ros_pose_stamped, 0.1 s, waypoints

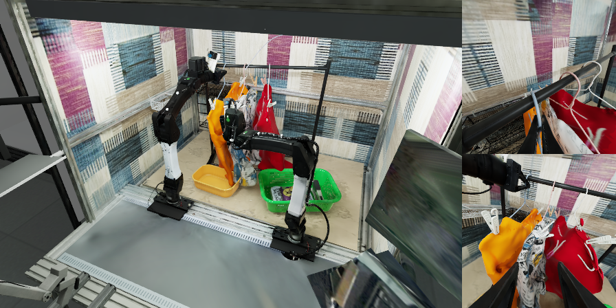R 227 76 421, 96 29 1, 28 -94 20, 55. L 441 219 545, 91 -40 -1, -40 -91 -12, 3. Camera -884 -374 969, 78 33 -53, 39 -92 0
right_pose: {position: {x: 0.2270, y: 0.0755, z: 0.4213}, orientation: {x: -0.681, y: -0.171, z: -0.711, w: 0.031}}
right_gripper: {position: 0.0550}
left_pose: {position: {x: 0.4413, y: 0.2191, z: 0.5447}, orientation: {x: 0.685, y: -0.188, z: 0.696, w: 0.103}}
left_gripper: {position: 0.0034}

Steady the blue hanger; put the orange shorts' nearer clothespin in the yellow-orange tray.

right_pose: {position: {x: 0.2218, y: 0.1130, z: 0.4337}, orientation: {x: -0.675, y: -0.137, z: -0.724, w: 0.031}}
right_gripper: {position: 0.0577}
left_pose: {position: {x: 0.4412, y: 0.2191, z: 0.5447}, orientation: {x: 0.687, y: -0.185, z: 0.696, w: 0.102}}
left_gripper: {position: 0.0001}
